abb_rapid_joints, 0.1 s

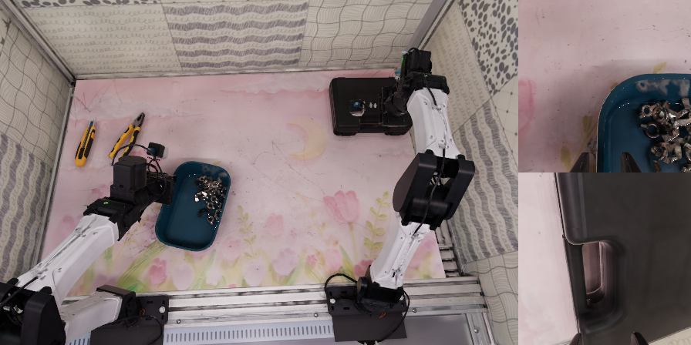R joints -13 122 111 -58 -3 -99, 485 -408 122, 34 -3 -94, 94 -6 34, 33. L joints -15 74 38 -12 4 0, 326 200 96, 61 -26 -75, -31 -95 8, 23. Camera -8 -29 924, 38 -2 -92, -5 -100 0
T_ROB_R: MoveAbsJ [-12.9,121.6,110.7,-58.4,-2.8,-98.7], vmax, fine, tool0;
T_ROB_R: g_MoveTo 32.7;
T_ROB_L: MoveAbsJ [-15.3,74.3,38.4,-12.0,4.0,-0.5], vmax, fine, tool0;
T_ROB_L: g_MoveTo 23.0;

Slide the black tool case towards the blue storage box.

T_ROB_R: g_MoveTo 32.0;
T_ROB_L: MoveAbsJ [-15.2,74.3,38.6,-11.9,4.3,-0.6], vmax, fine, tool0;
T_ROB_L: g_MoveTo 23.7;
